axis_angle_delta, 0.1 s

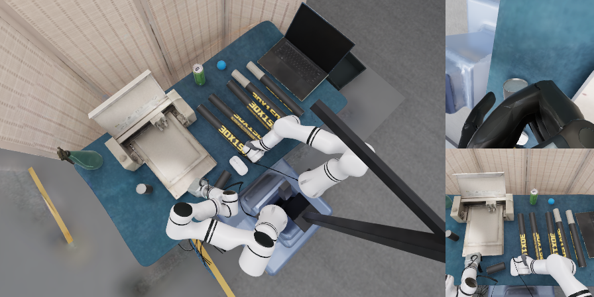R 287 -241 33, 49 5 -87, 6 -100 -2, 47, tips -27 92 121, -37 132 138, -36 83 85, -46 84 66, -63 80 59. L 265 233 82, -35 -28 -89, 87 26 -42, 69, tips 8 83 128, 21 142 144, 23 80 81, 36 84 68, 53 80 60. Camera 188 199 1258, 15 -13 -98, -65 -76 0

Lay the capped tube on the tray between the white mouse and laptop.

right position: 0.0 -0.1 -0.4; rotation: -0.63 0.00 0.78 0.2; gripper: 2.3; thumb: 0.0 -0.1 0.1; index: 0.0 0.0 0.0; middle: 0.0 0.0 0.0
left position: 0.0 0.0 0.0; rotation: 0.55 0.37 0.75 0.1; gripper: 6.7; thumb: 0.0 0.1 0.0; index: 0.0 0.0 0.0
